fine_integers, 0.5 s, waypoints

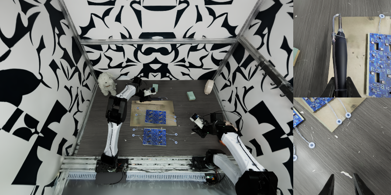R 202 -248 88, 42 37 -83, 69 -73 2, 32. L 466 50 79, 6 -69 -72, -100 -2 -6, 17. Camera -131 93 900, 60 -2 -80, -3 -100 0
20191,-24787,8826,-26265,-10501,-8103,3239,46608,5012,7865,17986,-17951,7774,1658

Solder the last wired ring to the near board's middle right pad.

20000,-24283,9133,-25853,-10633,-8164,3348,46024,4839,5169,17001,-17868,7224,0
